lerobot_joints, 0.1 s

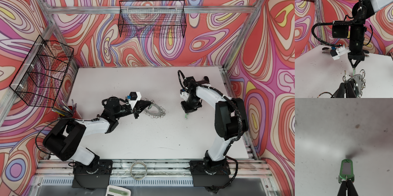R joints 14 101 70 -58 -1 -4, 301 -223 75, 0 3 -100, 32 -95 -2, 2. L joints -32 84 28 56 39 0, 271 12 219, 34 -94 -1, -94 -34 1, 2. Camera -184 -1 937, 56 2 -83, 1 -100 -2
{"right_j1.pos": 14.4, "right_j2.pos": 100.7, "right_j3.pos": 70.2, "right_j4.pos": -57.9, "right_j5.pos": -1.0, "right_j6.pos": -4.4, "right_grip.pos": 2, "left_j1.pos": -31.5, "left_j2.pos": 83.8, "left_j3.pos": 28.0, "left_j4.pos": 55.7, "left_j5.pos": 38.8, "left_j6.pos": 0.2, "left_grip.pos": 2}

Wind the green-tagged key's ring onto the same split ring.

{"right_j1.pos": 14.7, "right_j2.pos": 103.7, "right_j3.pos": 73.2, "right_j4.pos": -58.6, "right_j5.pos": -0.6, "right_j6.pos": -4.5, "right_grip.pos": 0, "left_j1.pos": -31.5, "left_j2.pos": 83.8, "left_j3.pos": 28.0, "left_j4.pos": 55.7, "left_j5.pos": 38.8, "left_j6.pos": 0.2, "left_grip.pos": 0}
